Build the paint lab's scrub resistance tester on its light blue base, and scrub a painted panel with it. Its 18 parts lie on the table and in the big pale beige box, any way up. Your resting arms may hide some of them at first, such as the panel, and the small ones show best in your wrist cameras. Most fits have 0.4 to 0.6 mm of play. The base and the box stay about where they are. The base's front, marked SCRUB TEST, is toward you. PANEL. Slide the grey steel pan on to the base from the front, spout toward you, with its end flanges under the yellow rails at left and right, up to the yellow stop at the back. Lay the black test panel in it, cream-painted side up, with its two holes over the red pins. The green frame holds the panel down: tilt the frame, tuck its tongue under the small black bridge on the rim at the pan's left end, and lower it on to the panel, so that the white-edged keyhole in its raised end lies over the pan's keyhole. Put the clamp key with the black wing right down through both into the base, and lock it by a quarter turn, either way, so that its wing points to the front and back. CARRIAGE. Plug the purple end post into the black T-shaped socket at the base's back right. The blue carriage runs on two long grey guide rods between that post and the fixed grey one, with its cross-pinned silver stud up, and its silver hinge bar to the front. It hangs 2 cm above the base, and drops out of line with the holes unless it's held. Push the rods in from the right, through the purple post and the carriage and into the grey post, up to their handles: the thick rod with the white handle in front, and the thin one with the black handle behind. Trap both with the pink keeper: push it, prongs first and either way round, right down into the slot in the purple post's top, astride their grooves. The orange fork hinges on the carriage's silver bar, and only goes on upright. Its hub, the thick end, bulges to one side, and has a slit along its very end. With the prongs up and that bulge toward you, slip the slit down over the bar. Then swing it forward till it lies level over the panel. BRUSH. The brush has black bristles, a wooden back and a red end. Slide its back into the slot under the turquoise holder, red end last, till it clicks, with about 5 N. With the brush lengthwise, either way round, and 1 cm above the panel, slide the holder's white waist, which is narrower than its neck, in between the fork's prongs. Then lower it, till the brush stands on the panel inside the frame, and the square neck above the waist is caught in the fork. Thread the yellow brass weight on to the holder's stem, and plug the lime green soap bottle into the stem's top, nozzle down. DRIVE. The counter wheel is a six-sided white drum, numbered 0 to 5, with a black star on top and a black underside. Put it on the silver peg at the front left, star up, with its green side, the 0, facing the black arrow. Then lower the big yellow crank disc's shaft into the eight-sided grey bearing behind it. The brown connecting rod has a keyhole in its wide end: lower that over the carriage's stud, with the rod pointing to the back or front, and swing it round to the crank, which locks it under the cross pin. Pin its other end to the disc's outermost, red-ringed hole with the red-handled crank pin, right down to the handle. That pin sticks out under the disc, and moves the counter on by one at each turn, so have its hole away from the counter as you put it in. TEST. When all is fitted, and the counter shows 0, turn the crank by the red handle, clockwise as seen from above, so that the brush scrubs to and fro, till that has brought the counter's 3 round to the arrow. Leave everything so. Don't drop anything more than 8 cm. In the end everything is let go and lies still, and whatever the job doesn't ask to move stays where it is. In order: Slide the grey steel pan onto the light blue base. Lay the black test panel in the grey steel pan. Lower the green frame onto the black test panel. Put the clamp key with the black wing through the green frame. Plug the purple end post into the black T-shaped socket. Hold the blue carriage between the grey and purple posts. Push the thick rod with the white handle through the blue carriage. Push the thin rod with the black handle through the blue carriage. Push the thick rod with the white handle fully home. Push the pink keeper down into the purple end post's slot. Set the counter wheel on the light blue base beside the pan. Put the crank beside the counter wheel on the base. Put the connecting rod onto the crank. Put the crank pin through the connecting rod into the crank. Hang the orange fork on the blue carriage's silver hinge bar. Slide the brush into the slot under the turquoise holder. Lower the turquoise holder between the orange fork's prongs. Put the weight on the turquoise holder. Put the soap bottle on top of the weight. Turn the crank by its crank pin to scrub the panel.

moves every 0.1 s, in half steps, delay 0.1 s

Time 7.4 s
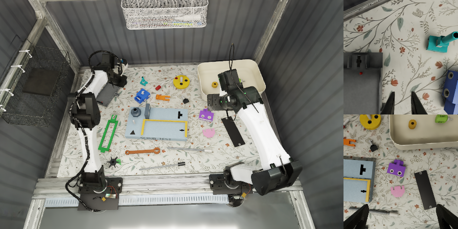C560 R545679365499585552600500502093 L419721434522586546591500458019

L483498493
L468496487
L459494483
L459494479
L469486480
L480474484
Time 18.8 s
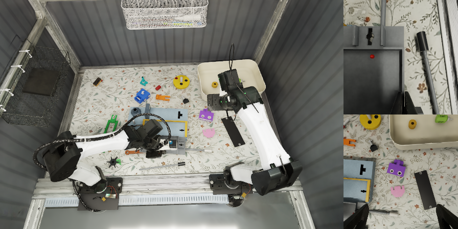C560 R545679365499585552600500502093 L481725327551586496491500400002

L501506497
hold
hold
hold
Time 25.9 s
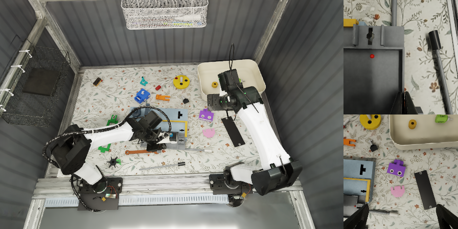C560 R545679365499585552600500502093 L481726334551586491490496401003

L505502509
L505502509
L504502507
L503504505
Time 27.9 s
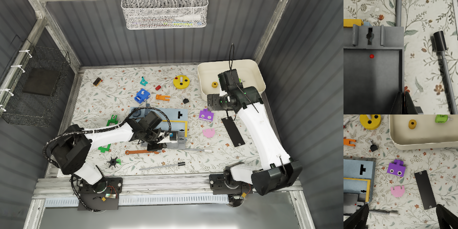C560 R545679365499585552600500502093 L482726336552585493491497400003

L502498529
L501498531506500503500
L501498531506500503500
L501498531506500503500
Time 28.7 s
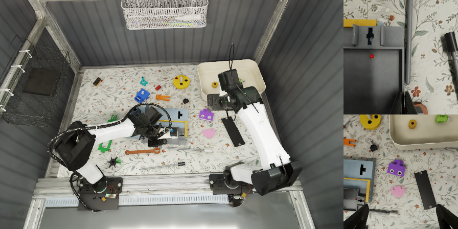C560 R545679365499585552600500502093 L482726341552585494492497400003

L500498525
L501498522
L501500522
L500500525
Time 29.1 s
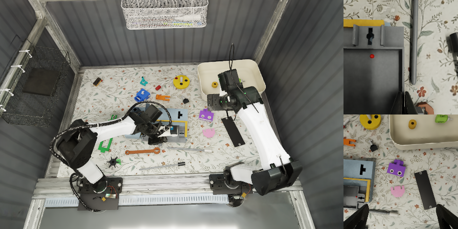C560 R545679365499585552600500502093 L483726344552585494492497400003

L502500524
L501500527
L501498527
L501498527
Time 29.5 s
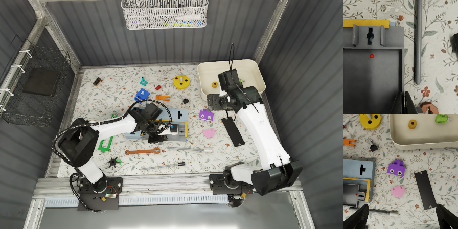C560 R545679365499585552600500502093 L483726346552585493492497400003

L501498527
L501500527
L502500524
L502500526
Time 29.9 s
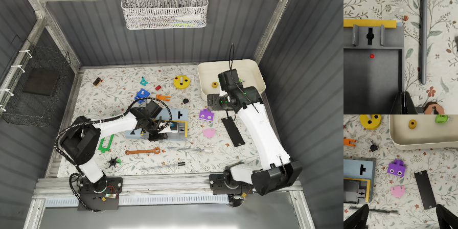C560 R545679365499585552600500502093 L483726348552585493492497400003

L502498529
L502500526
L502500521
L502498521
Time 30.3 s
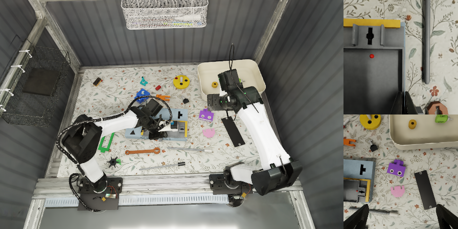C560 R545679365499585552600500502093 L483726350551585492492496400003

L502498521505500502500
L502498521507500501500
L502498521507500501500
L502498521507500501500
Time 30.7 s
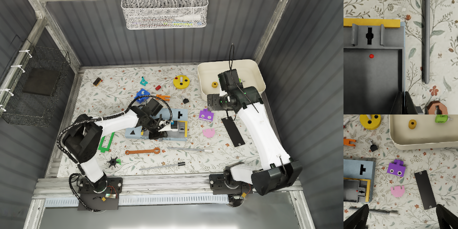C560 R545679365499585552600500502093 L483726350551586492491495400003

L502498521507500501500
L502498521507500501500
L502498521509500500500
L502498521509500500500
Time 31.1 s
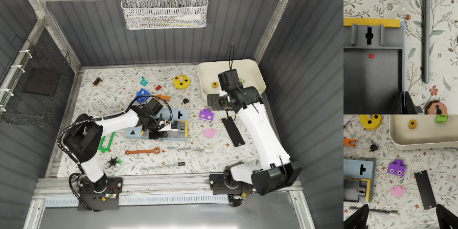C560 R545679365499585552600500502093 L483726350550586491491495401003

L502498521509500500500
L501500515506500499490
L500500509502500499497
L499500507
L499500507500500500517
L499500507502500499517
L501500506502500499513
L505496493
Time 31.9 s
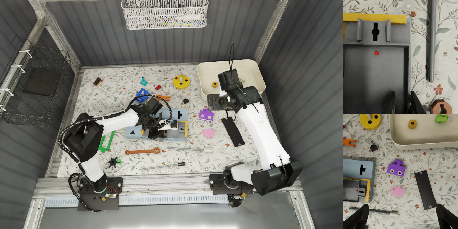C560 R545679365499585552600500502093 L482727352550586493493495400018

L505496493
L503496494
L503496494
L503496494
L503496494
L503496494
L503498496
L503498496
L501498497
L501498497
hold
L501498497
L501498497
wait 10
R511524508489498492500 L500486496
R524548515479496486500 L499474494497502499500
R544590519458488477500 L490438494499506498500
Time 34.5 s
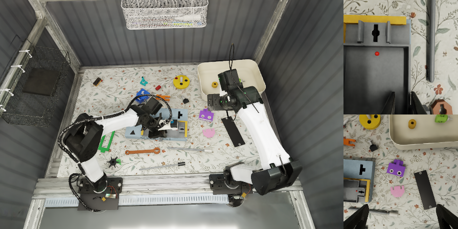C560 R546680366500586551600499502093 L482726352550586493492496400018

R560618518444478471500 L483406498498510496500
R570634504432468475500 L476398524505516484509
R573638488428462480500 L466412547508518473509
R573636470427462491500 L459440558508518473517
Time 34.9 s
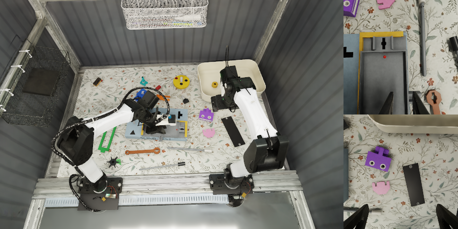C560 R556697370509596526599488509093 L481713354555583493488500401025

R573632459425466499500 L462454556510520472512
R560612455435474505500 L478454548514522470523
R547590452444480510500 L489460542514524470517
R527560456460486510500 L483462552516520471519
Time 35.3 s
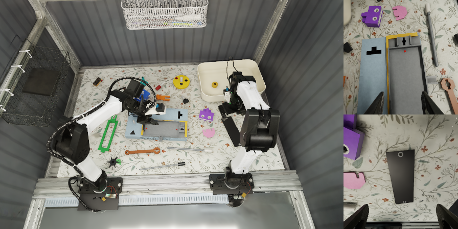C560 R569717368510599493597492522093 L473705364567575496483510402051

R515540460469490510500 L476460570519514472510
R502524465477492508500 L476458570522514470521
R497514470480494506500 L485456560526518468516
R493510470484496504500 L479452570530518468512
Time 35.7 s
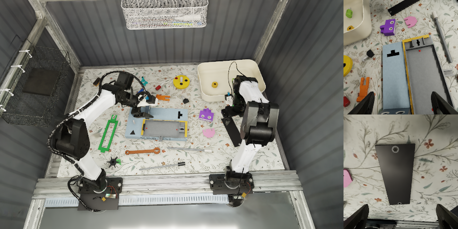C560 R572723366508598484596496527093 L468697375577563501480526405080

R494510472484496504500 L466446593537512467500
R494508472484498504500 L458452600535506472500
R494508472484498504500 L458462588531504477500
R493508474487498505500 L476476561521504484500
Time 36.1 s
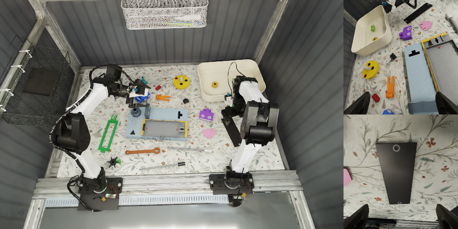C560 R572723365508598483596497527093 L461690387585553509482543411084

R494506480490498503500 L486486542514504488500
R497502490 L495496525507502492500
L499500519502502495500
L500504516
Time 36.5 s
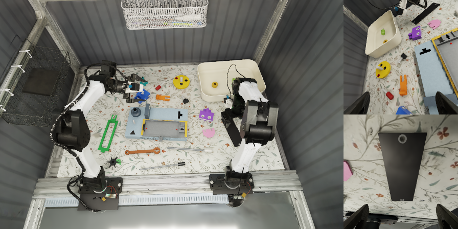C560 R571724362506597478596500528093 L459687392587547512484551416084

L499508514
L498508513
L498508513
L498508510
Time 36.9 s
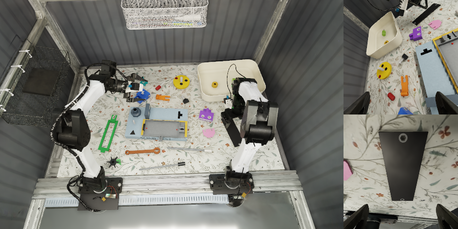C560 R571724362506597477596500528093 L459687392588546512484552416084

L498504505
hold
hold
hold
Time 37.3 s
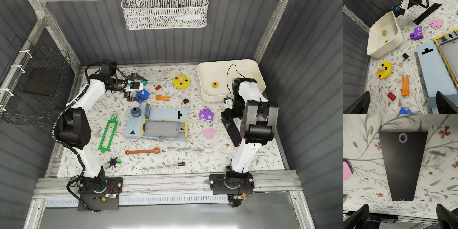C560 R571724362506597477596500528093 L458687394588546512484552416084

hold
hold
R502516499
R504532495
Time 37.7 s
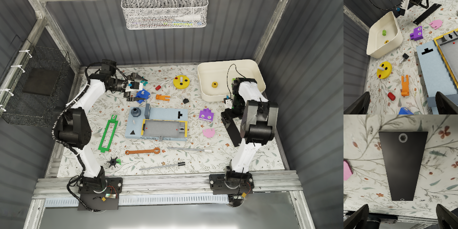C560 R571724362506597477596500528093 L458687394588546512484551416084

R504546491
R505548493
R506542499
R506534503
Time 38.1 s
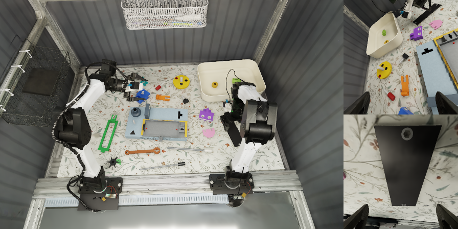C560 R571730360506597475596501528093 L458687394588546511484551416084

R506528503
R506526503
R505524502
R505524502
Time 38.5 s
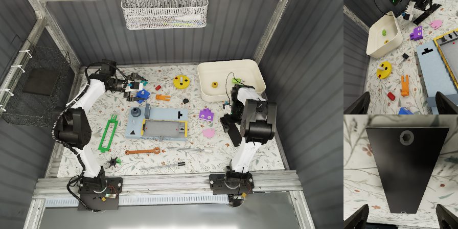C560 R572734359506597477596501528093 L458687394588546511484551416084

R504518500
R505516502
R505514502
R504512500
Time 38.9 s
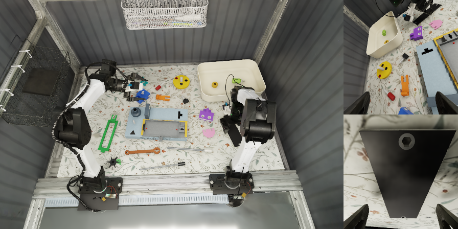C560 R572736359506597477596501528093 L458687394588546511484551416084

R504510498
R504508498
R504506500
R504506498
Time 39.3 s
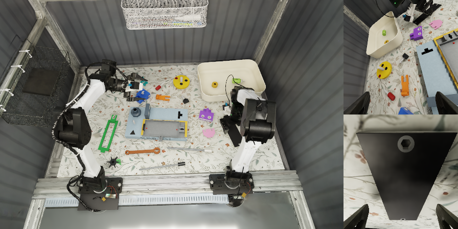C560 R572737360506597478596501528093 L458687394588546511484551416084

R504504498
hold
hold
hold
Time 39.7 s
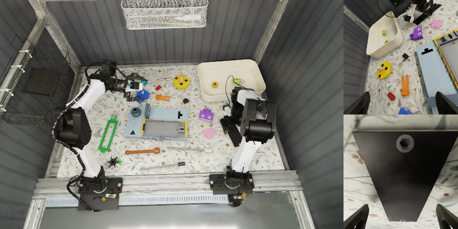C560 R572737359506597478596501528093 L458687394588546511484551416084

R500504500
R500506500
R500510500
R500510500
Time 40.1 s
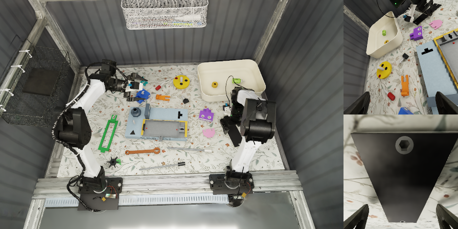C560 R572738359506597478596501528093 L458687394588546511484551416084

R500510500
R500508500
R500510500
R500512500
R500500500
hold
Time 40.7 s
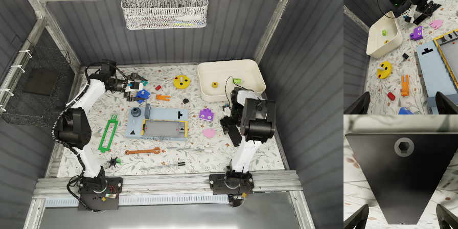C560 R572739359506597478596500528093 L458687394588546511484551416084

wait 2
R500500500500500500492
R500500500500500500492
R500500500500500500460
R500500500500500500460
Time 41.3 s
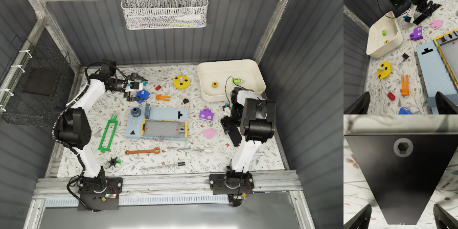C560 R572739359506597478596500528068 L458687394588546511484551416084

R500500500500500500460
R500500500500500500460
R500500500500500500460
R500500500500500500460
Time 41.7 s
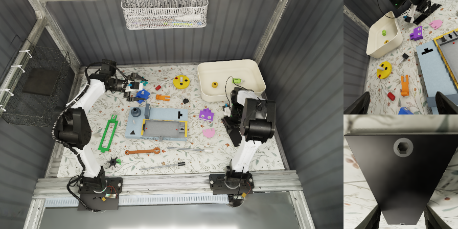C560 R572739359506597478596500528059 L458687394588546511484551416084

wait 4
R500486500 L498504496500498500509
R498474501 L496506493498498501509
R468442517516496509490 L496506493498498501505
R438408533535494520490 L496506493
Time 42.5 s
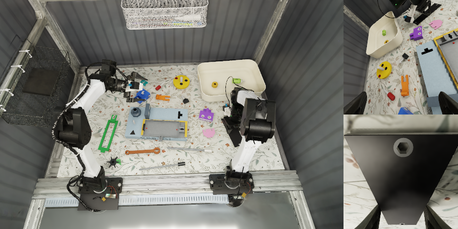C560 R572738359506597477596501528059 L458688394588546511484551416092

R400384558563488532490 L496506493
R366376572580480544490 L496504493
R348384576589472552490 L496504493
R343394579589468557490 L497500495
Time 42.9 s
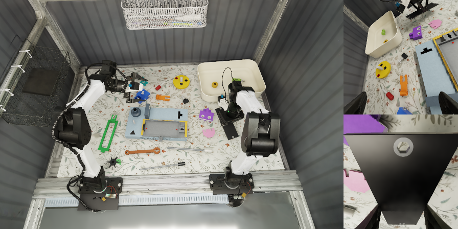C560 R556721367491599511592504539059 L458689393588546511484550415092

R346396577589462557490 L498494496
R349390578588460555490 L499490498
R355388568586456551490 L500490500
R360386561584454551490 L500492500
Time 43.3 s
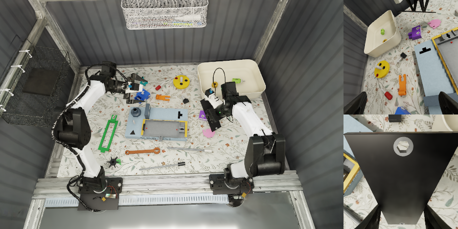C560 R538712373468587538583507556059 L458689393588546511484550415092

R372394553577456547490
R381398545573456543490
R391396542571456539490
R396392539571458539490
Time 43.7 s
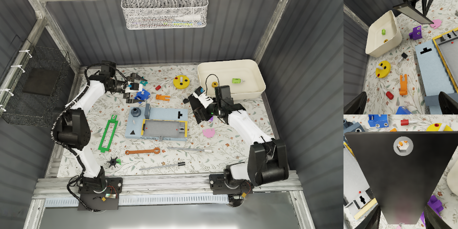C560 R521706377444566550569504572059 L458688393588546512485551415092

R399390536573456538490
R399392531573454538490
R395392524577448538490
R392388519580446539490
